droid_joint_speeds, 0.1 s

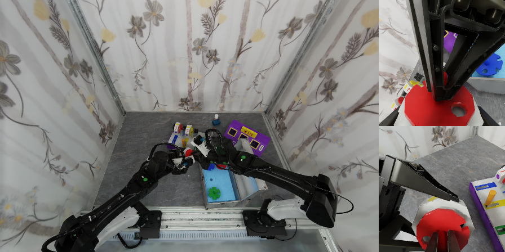R joints 52 76 58 -11 -12 0, 231 47 244, 35 79 -50, 88 -46 -12, 12. L joints -39 50 30 -1 9 42, 236 81 222, 62 -70 -36, -72 -33 -61, 75. Camera -127 73 901, 63 -1 -77, -1 -100 1

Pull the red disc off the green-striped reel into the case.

[-0.02, 0.07, 0.06, -0.05, -0.06, -0.04, 1.00, -0.06, 0.00, 0.03, 0.04, 0.02, -0.02, 0.65]
